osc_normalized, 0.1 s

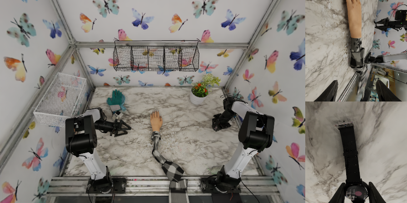R 328 -362 46, -4 16 -99, -94 -35 -2, 38. L 272 215 116, 0 -91 -42, 1 -42 91, 59. Camera -122 70 881, 63 -1 -78, -1 -100 1

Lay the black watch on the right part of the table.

[0.003, -0.005, -0.019, 0.000, 0.000, 0.000, 1.00, 0.000, 0.000, 0.000, 0.000, 0.000, 0.000, -0.31]
